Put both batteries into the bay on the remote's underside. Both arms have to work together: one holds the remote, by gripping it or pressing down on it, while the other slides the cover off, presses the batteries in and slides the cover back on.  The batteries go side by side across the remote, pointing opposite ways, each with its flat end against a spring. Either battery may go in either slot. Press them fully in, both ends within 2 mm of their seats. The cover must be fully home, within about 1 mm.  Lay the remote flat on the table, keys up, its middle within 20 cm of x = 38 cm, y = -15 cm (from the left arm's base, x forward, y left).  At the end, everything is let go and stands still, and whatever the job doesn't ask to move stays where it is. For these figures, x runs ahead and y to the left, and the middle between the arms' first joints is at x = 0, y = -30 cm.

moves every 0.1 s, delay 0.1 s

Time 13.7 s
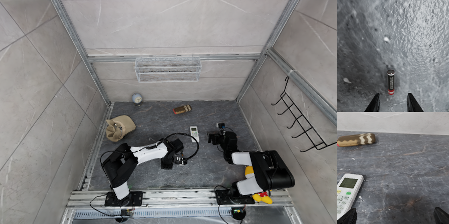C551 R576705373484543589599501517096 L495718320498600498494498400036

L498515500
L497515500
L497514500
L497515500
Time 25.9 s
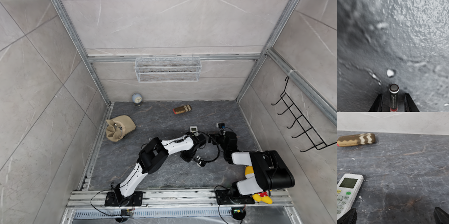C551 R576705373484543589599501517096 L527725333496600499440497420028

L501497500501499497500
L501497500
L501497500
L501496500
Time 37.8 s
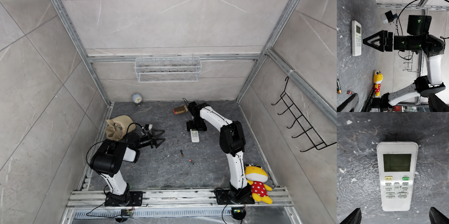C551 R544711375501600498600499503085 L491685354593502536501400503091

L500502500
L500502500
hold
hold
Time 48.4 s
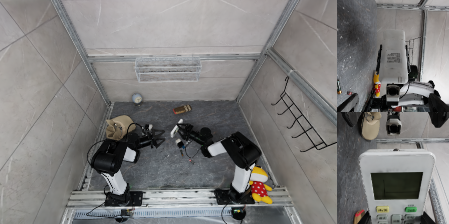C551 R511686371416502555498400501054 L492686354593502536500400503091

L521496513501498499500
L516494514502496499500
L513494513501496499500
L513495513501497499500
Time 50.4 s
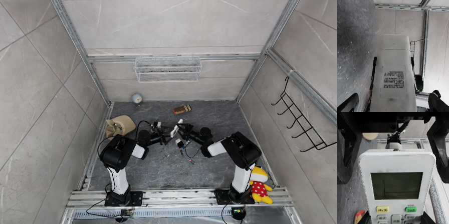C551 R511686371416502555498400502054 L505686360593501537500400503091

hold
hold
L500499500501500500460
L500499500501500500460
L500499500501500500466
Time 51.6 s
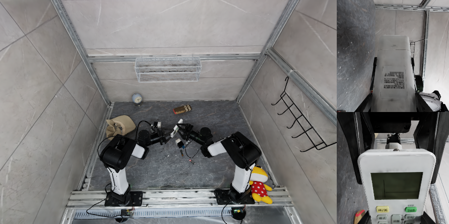C551 R511686371416502555498400502054 L505686360593501537500400503053

R500501500500500500533
R500501500500500500523
hold
hold
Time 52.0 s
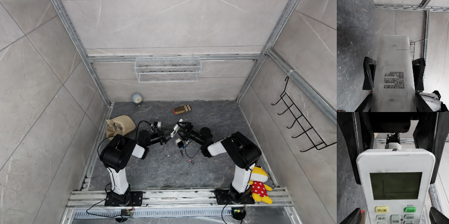C551 R511686371416502555498400501085 L505686360593501537500400503053

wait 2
R512501492
R523501484
R532502475 L498503499505500504490
R536497473 L497508498509499508490
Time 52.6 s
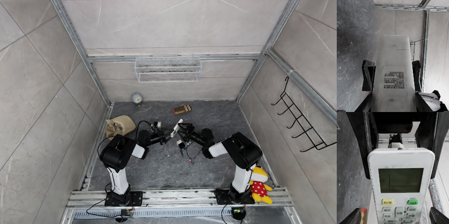C551 R514688368417504555498400503085 L505686360593501537500400502053

R524493480483499515500 L495514497514498513490
R511494487464499528500 L494517496517498516490
R502497492447498539500 L492519494519498518490
R501499494437498545500 L491519493520499520490
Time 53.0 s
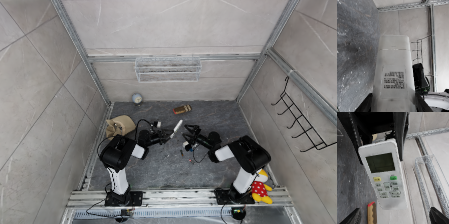C551 R521686364417502556511403520085 L504690360592506539512401489053

R501500494432499547500 L491520492521500521490
R502501495429499549500 L491521493521500521490
R502502495428499549500 L491522492521502521490
R502502495427499550500 L491523492520503522490
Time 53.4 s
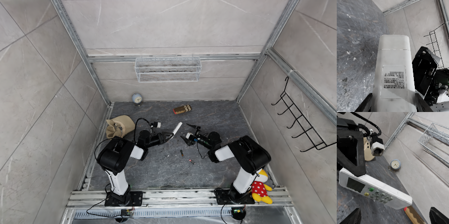C551 R521685364417501556546444569085 L503695359590516541530410469053

R502502495427499550500 L491522491519504522490
R502502495427499550500 L490520491519505522490
R502502495428499549500 L490521490519506522490
R502502495428499549500 L490523489518507522490
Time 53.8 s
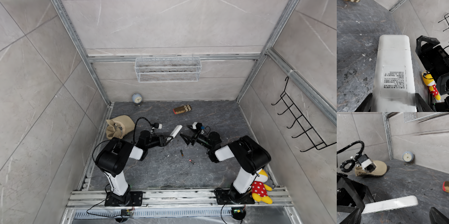C551 R521685364417501556554523581085 L501700359587526542546426451053

R502502495428499549500 L490523489518508522490
R502502495428499550500 L490523489517509522490
R500503495439502535500 L490522489517510522490
R499503495451503520500 L490521489517511522490
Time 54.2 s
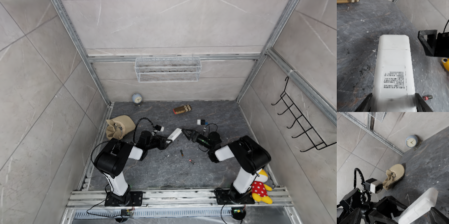C551 R521685364417501556529587541085 L499707357583537542555447436053

R498505496460505506500 L491519490517512522490
R496508498464505499500 L492518491517513521490
R495517499465506494500 L492516492517514520490
R497526498464507491500 L493515492516515520490
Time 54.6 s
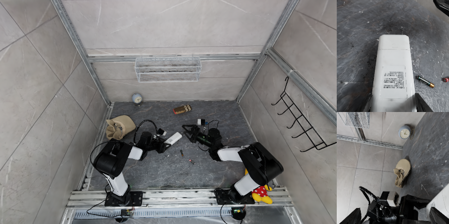C551 R520680364418511556519598507085 L496713355579548539557471423053

R499531496464508488500 L494515493515516519490
R500530495465508487500 L494515492514516519490
R501528495467508486500 L496510493510512513490
R502526493468508485500 L497507492505508508490
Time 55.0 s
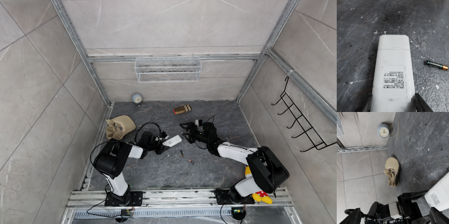C551 R518684365423534554526594478085 L494717355574556537548494413053

R503527491468509484500 L498504493501505504490
R503529490469509483500 L499502494499503502490
R503535489468509482500 L499501495
R505541488468509480500 L500500496
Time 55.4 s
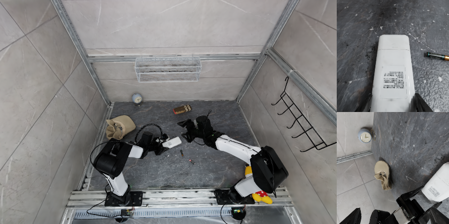C551 R515684366432554549533583455085 L494719354573559535544500410053

R506542486468509479500 L500499496
R507539485469509478500 L501497497
R508537485471509477500 L501497499
R509537484472509476500 L501496499
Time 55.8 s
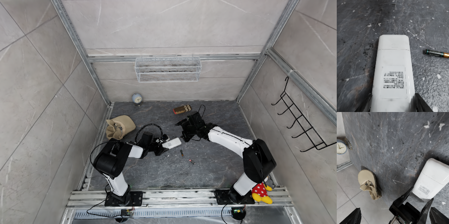C551 R513691367445574538540564434085 L493720353572560534544499410053

R511539482472509475500 L501497500
R512540480473509474500 L501497499
R514540479473509473500 L501498499
R515538478475508472500
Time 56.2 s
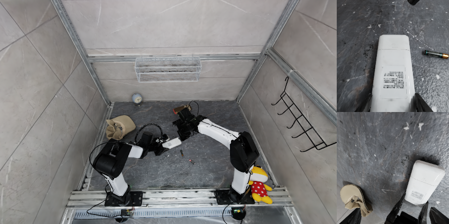C551 R510698367462589525544542421085 L494719353572560534543499410053

R518531478479506477500
R520527477482505478500
R521523478484505480500
R517521481485504481500
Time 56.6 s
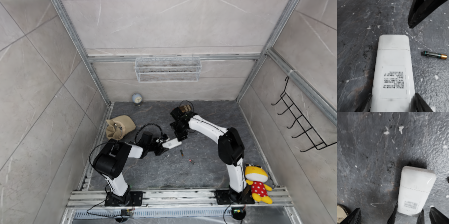C551 R509704367477596514545523414085 L494719353573559534543499410053

R516522481486503482500
R517521480486503482500
R518520480487503483500
R517519480487503483500
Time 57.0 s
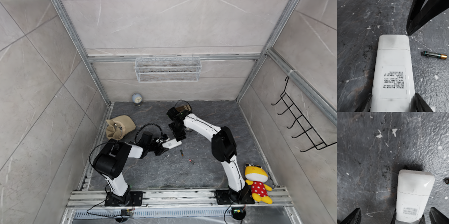C551 R509708367487599509544514411085 L494719353573559534543499410053

R518517480488502484500
R518514481489501486500
R519512480491501488500
R519509481492501489500
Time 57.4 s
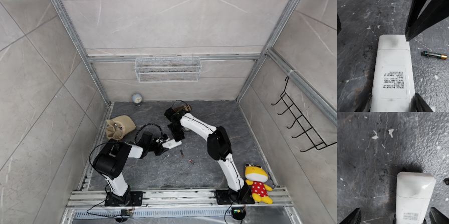C551 R508710367492600506543508410085 L494719353573559534543498410053

R517509483492500490500
R517509483492500491500
R515508484493500492500
R512507487494500493500
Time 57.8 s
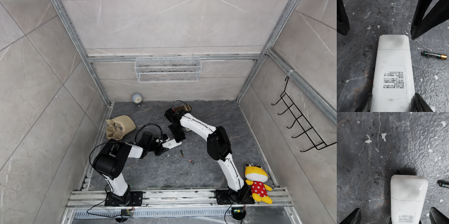C551 R510710365496600503543505410085 L494719353573559534543498410053

R509506490495500495500
R506505493496500497500
R503502496
hold
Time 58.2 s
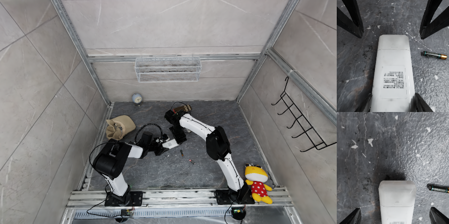C551 R513712362501600499543499410085 L494719353573559534543498410053

hold
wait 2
R501507500501501501492 L500504500
R501514500501501502492 L500508500501500500490
R500512501501501502495 L500508500
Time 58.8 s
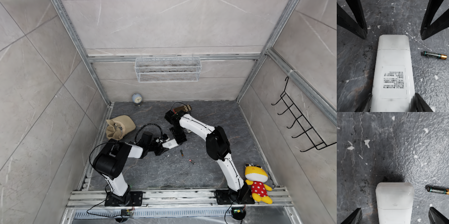C551 R514714361502600497543497410081 L494718353573559534543499410053

R496507505503501504500 L500512499
R493503507504501505500 L499516497
R495506505504501505500 L498519496499500501490
R495503505503501504500 L498517496
